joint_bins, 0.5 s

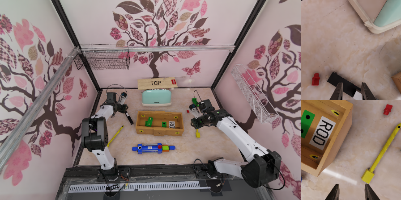R joints 16 71 61 -59 -3 -7, 259 -225 159, 33 15 -93, 39 -92 -1, 36. L joints 3 103 69 -20 22 24, 452 264 103, 56 -35 -75, -49 -87 5, 25. Camera -128 71 888, 64 -1 -77, -2 -100 -1

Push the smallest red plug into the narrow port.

128 128 128 128 128 128 99 151 135 103 173 137 128 71
